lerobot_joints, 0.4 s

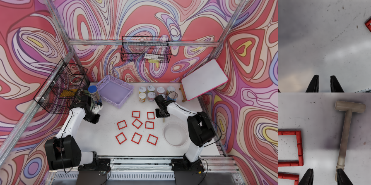R joints 26 104 69 -43 7 23, 341 -165 54, 25 -3 -97, 2 -100 3, 33. L joints 8 80 62 -63 5 29, 261 325 122, 15 -6 -99, -36 -93 0, 19. Camera -101 17 896, 63 0 -78, 0 -100 1
{"right_j1.pos": 25.8, "right_j2.pos": 103.6, "right_j3.pos": 68.8, "right_j4.pos": -43.3, "right_j5.pos": 7.0, "right_j6.pos": 22.7, "right_grip.pos": 35, "left_j1.pos": 7.6, "left_j2.pos": 80.4, "left_j3.pos": 61.5, "left_j4.pos": -63.2, "left_j5.pos": 4.6, "left_j6.pos": 28.8, "left_grip.pos": 20}

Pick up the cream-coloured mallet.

{"right_j1.pos": 22.0, "right_j2.pos": 101.7, "right_j3.pos": 65.7, "right_j4.pos": -38.0, "right_j5.pos": 7.3, "right_j6.pos": 22.1, "right_grip.pos": 35, "left_j1.pos": 7.6, "left_j2.pos": 80.4, "left_j3.pos": 61.5, "left_j4.pos": -63.2, "left_j5.pos": 4.6, "left_j6.pos": 28.8, "left_grip.pos": 20}
